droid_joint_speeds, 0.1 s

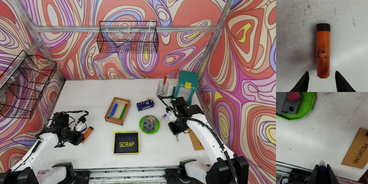R joints 11 68 57 -71 2 -12, 203 -272 136, 12 -1 -99, 37 -93 5, 16. L joints 4 61 32 -43 11 32, 208 290 58, 30 -16 -94, -47 -88 0, 43. Camera -124 -49 874, 64 -2 -77, -3 -100 0

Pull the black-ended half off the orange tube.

[-0.41, 0.13, -0.23, 0.10, -0.11, -0.86, 0.85, 0.00, 0.00, 0.00, 0.00, 0.00, 0.00, 0.51]
